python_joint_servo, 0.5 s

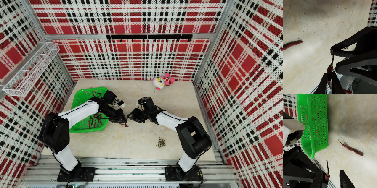R joints 32 96 55 -3 -37 50, 307 5 123, 18 81 -55, 5 -57 -82, 26. L joints -27 101 73 -46 42 -22, 281 37 123, -13 -68 -72, -15 -71 69, 6. Camera -127 -70 878, 64 0 -77, 0 -100 0
right.servo_j([0.563, 1.672, 0.955, -0.054, -0.644, 0.871])
right.gripper.move(0.026)
left.servo_j([-0.471, 1.765, 1.275, -0.807, 0.732, -0.378])
left.gripper.move(0.006)

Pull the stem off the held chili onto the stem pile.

right.servo_j([0.574, 1.721, 1.005, -0.058, -0.652, 0.853])
left.gripper.move(0.004)
